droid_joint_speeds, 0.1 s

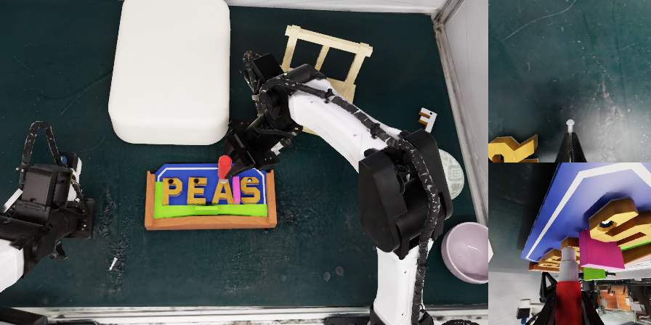R joints 28 121 92 -62 -41 87, 302 -24 88, -31 58 -75, -87 -49 -2, 23. L joints -14 67 23 -20 -4 -9, 239 259 31, 45 -4 -89, -7 -100 1, 3. Camera -5 5 860, 38 -7 -92, -3 -100 7

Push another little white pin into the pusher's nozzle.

[0.00, -0.20, -0.06, 0.00, 0.00, -0.04, 1.00, -0.35, -0.73, -0.03, -0.35, -0.26, -0.21, 1.00]
